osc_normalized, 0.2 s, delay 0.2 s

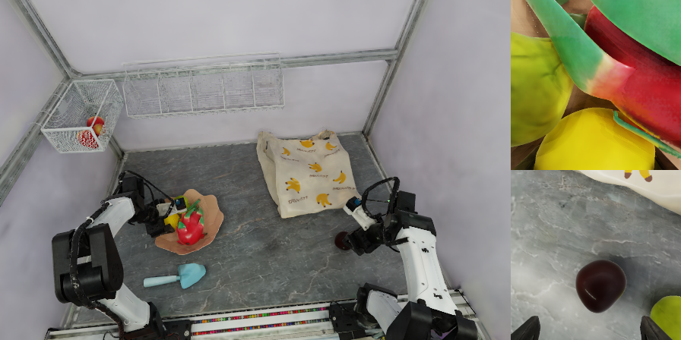R 199 -312 110, 38 30 -88, 48 -87 -9, 75. L 344 296 54, 27 -30 -92, -94 -28 -19, 70. Camera -121 3 873, 63 -3 -78, -9 -100 -3

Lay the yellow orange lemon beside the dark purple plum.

[0.040, 0.090, 0.084, 0.057, 0.042, 0.037, -0.56, -0.022, 0.066, 0.175, -0.126, -0.045, 0.017, -0.32]
